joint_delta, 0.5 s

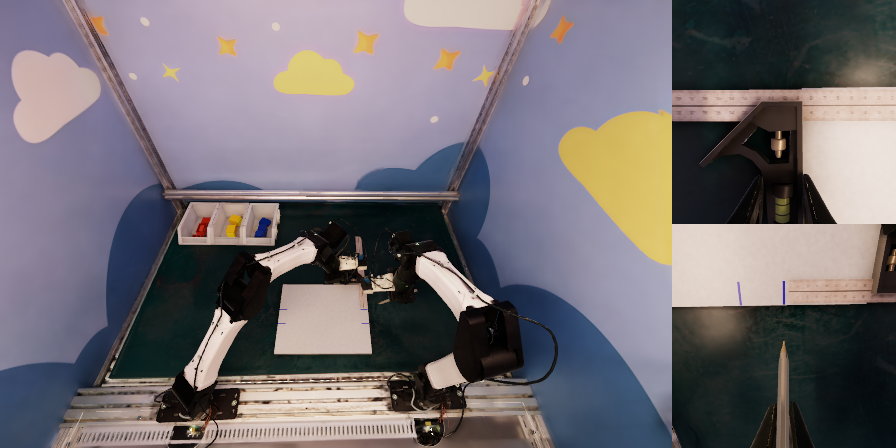R joints 12 83 62 -64 -6 -75, 244 -237 104, 3 11 -99, 100 -6 3, 7. L joints -42 137 112 -44 21 46, 359 -101 31, 0 -48 -88, -100 3 -1, 28. Camera -156 -26 891, 67 -5 -74, -4 -100 3

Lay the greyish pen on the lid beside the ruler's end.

R527386375646444735493 L500500500500500500472
